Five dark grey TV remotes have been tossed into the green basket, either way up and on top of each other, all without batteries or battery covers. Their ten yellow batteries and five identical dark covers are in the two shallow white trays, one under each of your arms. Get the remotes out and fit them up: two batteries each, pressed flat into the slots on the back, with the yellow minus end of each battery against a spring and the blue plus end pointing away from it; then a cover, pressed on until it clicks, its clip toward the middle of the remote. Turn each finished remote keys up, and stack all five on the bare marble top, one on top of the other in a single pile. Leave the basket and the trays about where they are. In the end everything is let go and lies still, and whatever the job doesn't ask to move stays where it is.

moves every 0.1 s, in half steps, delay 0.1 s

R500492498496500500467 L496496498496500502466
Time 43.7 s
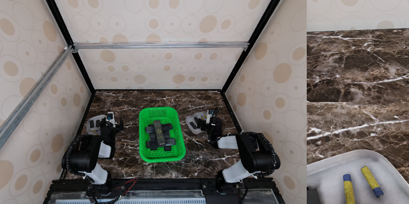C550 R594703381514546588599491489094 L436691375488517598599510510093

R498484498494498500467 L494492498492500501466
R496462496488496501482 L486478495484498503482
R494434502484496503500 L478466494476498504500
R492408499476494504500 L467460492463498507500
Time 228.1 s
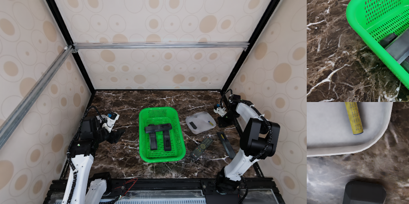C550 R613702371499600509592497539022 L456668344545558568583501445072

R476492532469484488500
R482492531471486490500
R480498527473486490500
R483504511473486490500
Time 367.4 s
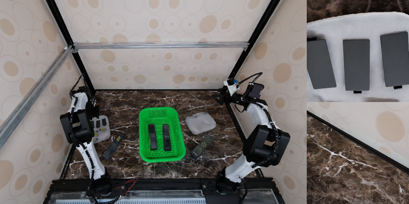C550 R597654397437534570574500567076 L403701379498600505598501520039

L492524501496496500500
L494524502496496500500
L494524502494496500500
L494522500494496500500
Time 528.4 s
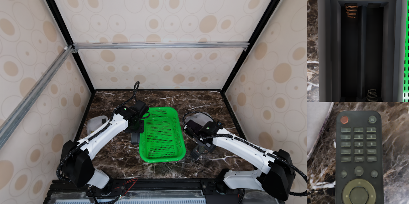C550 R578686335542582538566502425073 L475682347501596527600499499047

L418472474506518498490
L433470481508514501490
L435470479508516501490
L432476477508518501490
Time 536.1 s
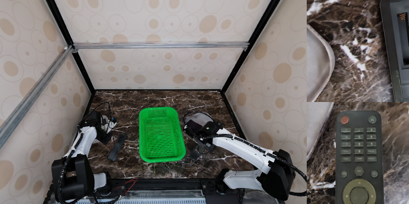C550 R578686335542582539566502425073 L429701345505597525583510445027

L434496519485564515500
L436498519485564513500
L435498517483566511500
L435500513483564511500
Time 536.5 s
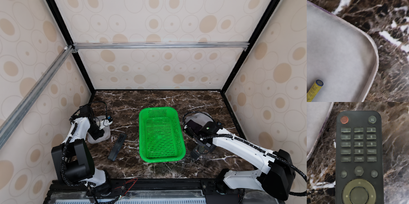C550 R578686335542582539566502425073 L417700351504598520564513424026

L437500511483564509500
L441502508484562505500
L462504499484548501500
L468508498484544499500
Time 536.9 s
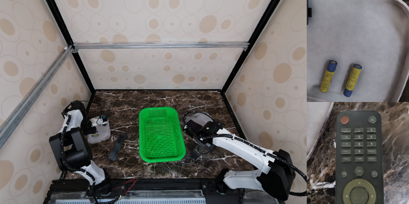C550 R578686335542582539566502425073 L405699356503599515541513410026

L476512494484540497500
L474512496484536497500
L482514493486526497500
L489516489488522495500
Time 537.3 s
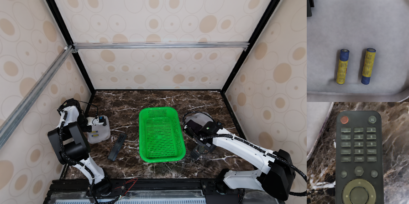C550 R578686335542582539566502425073 L401699358503599511526510404026

L493518489488518495500
L491522491488516495500
L493524491488514493500
L497518490490510493500
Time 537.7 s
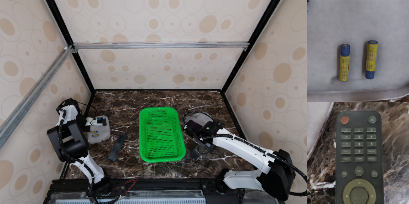C550 R578686335542582539566502425073 L399701358504599509518509402026

L499520490490506493500
L503522490492506493500
L505522490492504493500
L505520490492502495500
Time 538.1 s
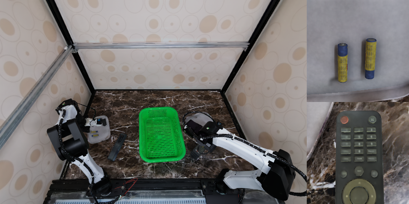C550 R578686335542582539566502425073 L398702358504600509516508402026

L505518490492502493500
L505518488492502493500
L507518488490502493500
L507518488490500493500
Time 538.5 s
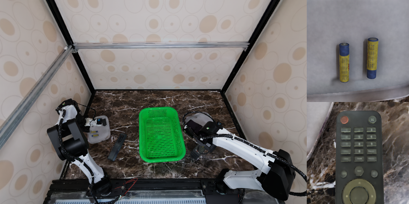C550 R578686335542582539566502425073 L398702358504600509515508402026

L507516488492500493500
L505508490494500496500
L505500492
L504500494
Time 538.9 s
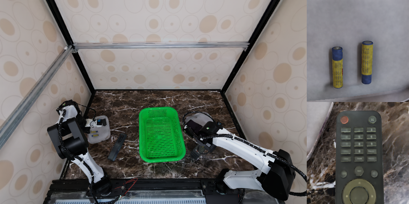C550 R578686335542582539566502425073 L398704357506600506516505401026

L504500496
hold
hold
hold
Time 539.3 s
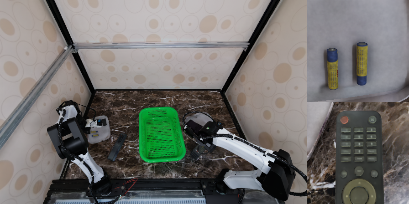C550 R578686335542582539566502425073 L398704356507600505516504401026

hold
L502514502
L504528500
L506548500
L504558500
L502550506
L497542512
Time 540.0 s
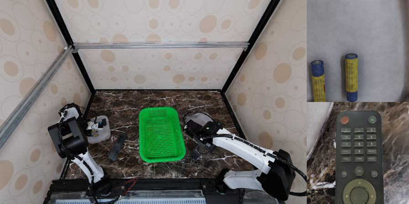C550 R578686335542582539566502425073 L400711354508600502516501401026

L495534514504500500500
L497526512
L499526510500500498500
L499522508
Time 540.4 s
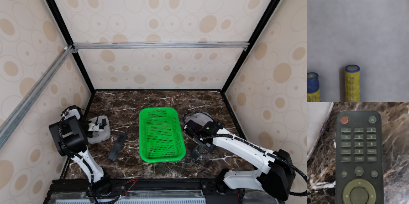C550 R578686335542582539566502425073 L399715355508600502516501401026

L499520508
L499520508500500500500
L500522506
L500520506500500498500
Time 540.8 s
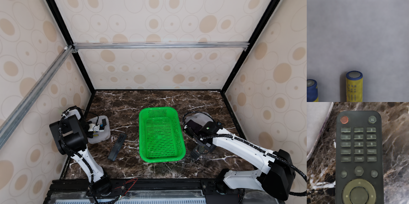C550 R578686335542582539566502425073 L399718356509600501516500401026

L500516506
L500512506
L499508508
L500508506
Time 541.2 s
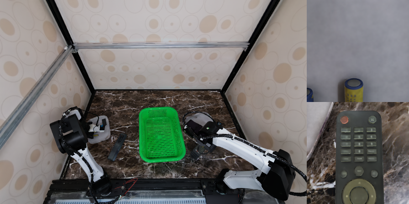C550 R578686335542582539566502425073 L399719356509600501516499401026

L500506506
L500506504
L500506504
L500506504
L502506504
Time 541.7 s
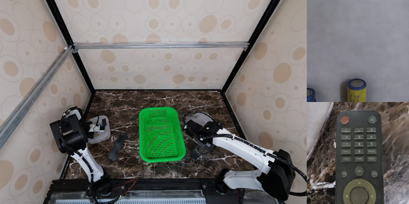C550 R578686335542582539566502425073 L399720356509600502516500401026

L502504500
L502504498
hold
hold
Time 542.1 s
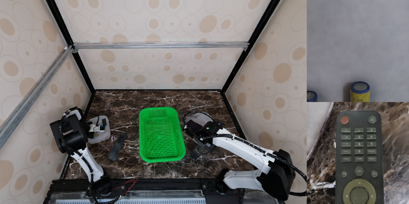C550 R578686335542582539566502425073 L399720356509600502516500401026

hold
L500498500498500500474
L500498500498500500474
L500498500498500500490
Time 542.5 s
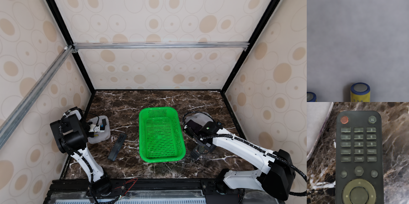C550 R578686335542582539566502425073 L399720356509600502516500401009

L500498500498500500492
L500498500498500500492
L500498500498500500492
hold
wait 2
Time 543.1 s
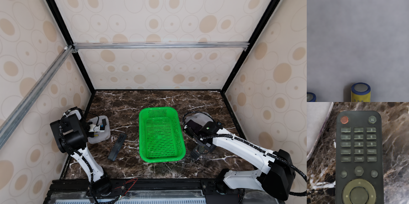C550 R578686335542582539566502425073 L399720356510600501516500401009

hold
hold
hold
hold
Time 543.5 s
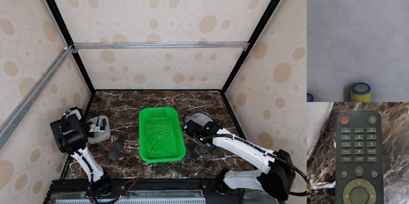C550 R578686335542582539566502425073 L399720356510599501516499401009

hold
L498486502
L498476502
L498472502
L498470500
L500462496
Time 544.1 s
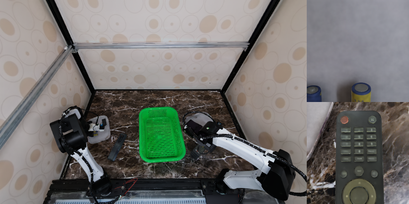C550 R578686335542582539566502425073 L399718357510599500516499401009

L502452496
L510442497500494502492
L518434495498486504492
L537438489494474504492
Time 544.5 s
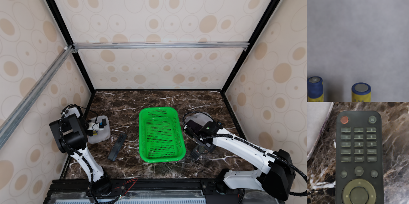C550 R578686335542582539566502425073 L399714356511599499517497402009

L551448486490466505492
L564460479485456507492
L568470475483448509492
L568476471483444511492
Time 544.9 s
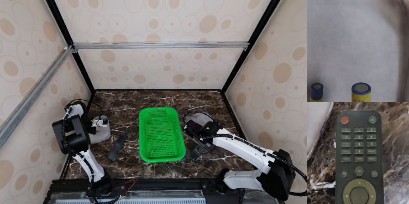C550 R578686335542582539566502425073 L408708356509599494532491406009

L569480467481442511492
L567480467483440513492
L567480467485440517492
L567480467485438519492
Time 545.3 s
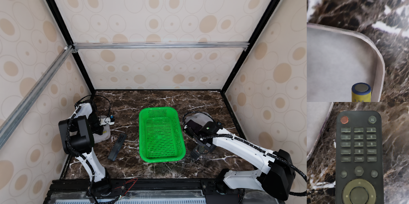C550 R578686335542582539566502425073 L420707353506599486554485417009

L566480469486438521492
L562480468488438523492
L563482466490438523492
L561480466492440525492
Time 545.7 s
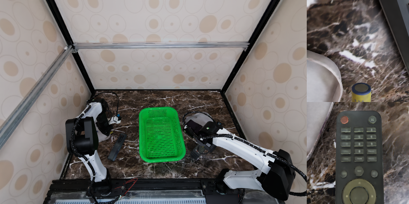C550 R578686335542582539566502425073 L432705350501598480574486434009

L556482468494442526492
L538484473496454522492
L528492476499458520492
L524496480501462520492
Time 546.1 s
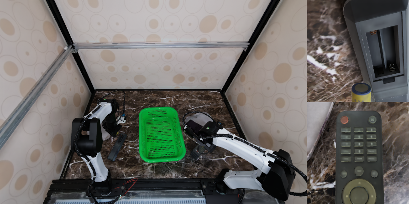C550 R578686335542582539566502425073 L441704348497597476587491451009

L524498480501466518492
L519504481501474516492
L511508483501480512492
L503512486501484510492
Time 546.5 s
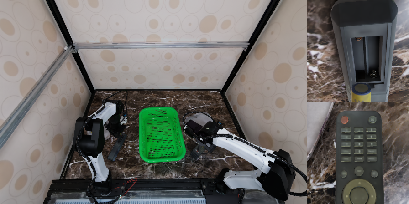C550 R578686335542582539566502425073 L445705346494597475593496462009

L501512490501486510492
L500516496503490508492
L498520498504494506492
L496520498504496506492
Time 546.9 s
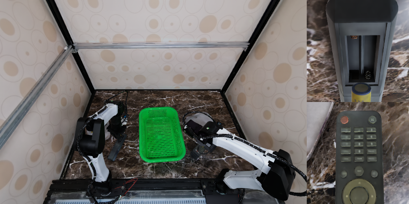C550 R578686335542582539566502425073 L446706345493596474594498467009

L496516498502498506492
L496512500
L496510500
L496508500
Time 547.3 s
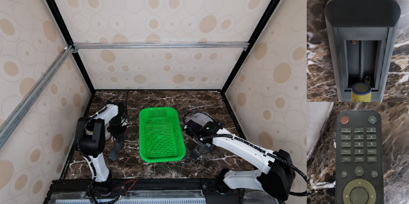C550 R578686335542582539566502425073 L446707345492596474595499467009

L496506500
L496506498
L496504498
hold
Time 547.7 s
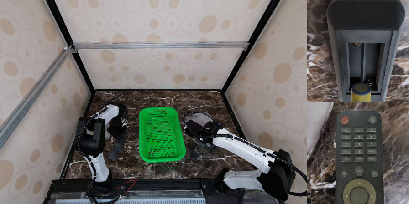C550 R578686335542582539566502425073 L446708345491596475595501468009

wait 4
L500502500
L498504502
L498508504
L498508506
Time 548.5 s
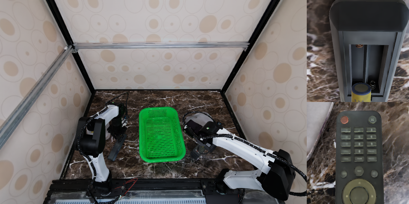C550 R578686335542582539566502425073 L445708345490596475595501468009

L498514504
L500518502496502500492
L498522502
L498524502494500500492
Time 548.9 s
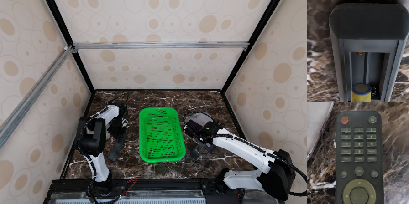C550 R578686335542582539566502425073 L445710345490596475595501468009

L498524502494500500492
L498518502
L500516506
L499514510
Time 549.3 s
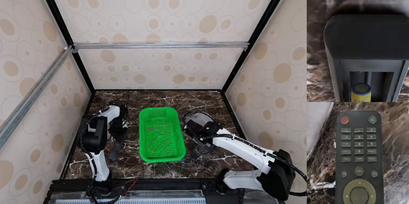C550 R578686335542582539566502425073 L445713346490596473595501468009

L499510512502502498492
L501506514
L501502512
L501502508
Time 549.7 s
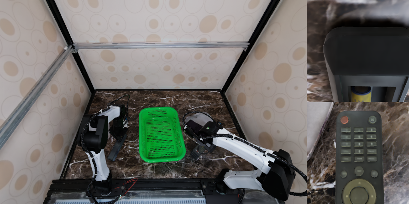C550 R578686335542582539566502425073 L446714346490596473595501468009

L499502508
L499500508
L499500508
L499500508
L501500508
L501500508
L501498508
L502498506
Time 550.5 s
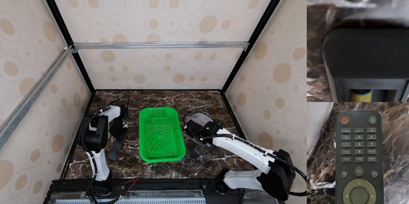C550 R578686335542582539566502425073 L446715347490596473594501467009

hold
hold
hold
L500500500502500500514
L500500500502500500507
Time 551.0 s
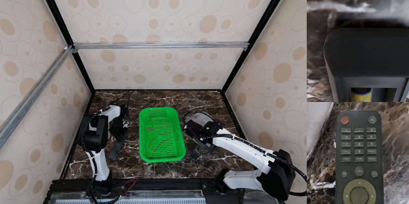C550 R578686335542582539566502425073 L446715347490596473594501467010

hold
hold
L498498496
L498498494
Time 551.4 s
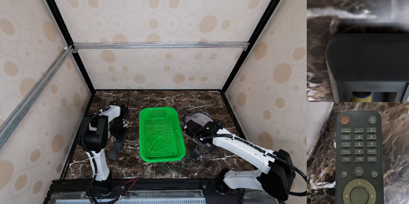C550 R578686335542582539566502425073 L446715348490596474594501467016

L500498494
L500482494
L498466494
L498466494510500495500
L500468498525498490500
L500476500537498485500
L500488502543498483500
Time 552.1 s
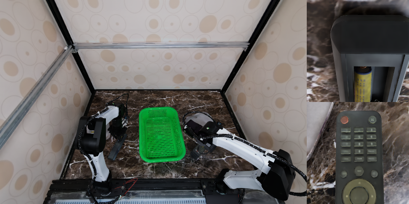C550 R578686335542582539566502425073 L445711346492598482594501467016

L503494512547498481500
L507496521549500482500
L508494527551502482500
L508492529553502482500
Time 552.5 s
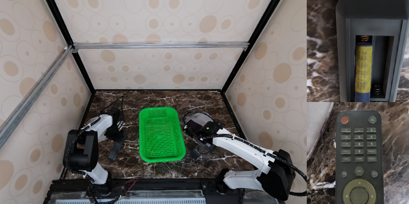C550 R578686335542582539566502425073 L444711344500600502595501469016

L508490531555504484500
L508488533557504484500
L509492535543504489500
L509496535527504492500
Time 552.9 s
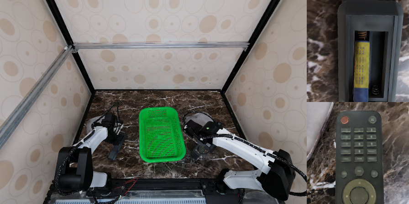C550 R578686335542582539566502425073 L444711342506597523595502469016

L509502535514504495491
L506512525506502496491
L505518518502502496500
L505520514500502496500
